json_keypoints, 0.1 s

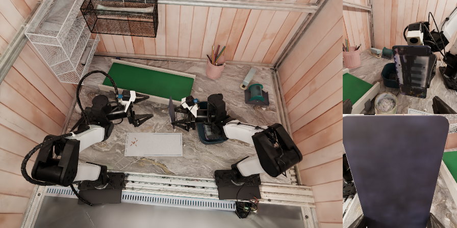R 238 -30 173, 10 98 -18, 97 -14 -18, 71. L 264 84 222, 20 -98 -2, -98 -20 7, 93. Camera -151 0 942, 46 -2 -89, -3 -100 0
{"right": {"points": [225.4, -147.6, 194.8, 193.8, -24.0, 180.8, 282.2, -36.5, 164.7]}, "left": {"points": [240.0, 202.0, 224.5, 208.2, 73.1, 225.5, 319.1, 95.6, 217.8]}}

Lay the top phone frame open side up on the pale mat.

{"right": {"points": [229.9, -130.5, 203.7, 191.4, -10.4, 202.8, 269.2, -10.7, 200.7]}, "left": {"points": [232.9, 187.5, 243.5, 180.5, 65.5, 243.3, 293.8, 69.6, 241.1]}}
